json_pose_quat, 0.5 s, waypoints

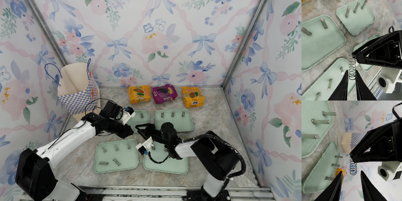R 310 21 153, 45 88 -13, 2 13 99, 42. L 291 64 159, 20 -52 -83, -61 -73 31, 16. Camera -103 -56 878, 64 1 -76, -3 -100 -3
{"right": {"position": [0.310, 0.021, 0.153], "rotation": [0.169, 0.159, 0.733, 0.639], "gripper": 0.042}, "left": {"position": [0.291, 0.064, 0.159], "rotation": [0.228, 0.911, -0.291, 0.181], "gripper": 0.016}}

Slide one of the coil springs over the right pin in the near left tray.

{"right": {"position": [0.316, 0.037, 0.154], "rotation": [0.169, 0.159, 0.731, 0.642], "gripper": 0.043}, "left": {"rotation": [0.229, 0.912, -0.290, 0.179], "gripper": 0.000}}
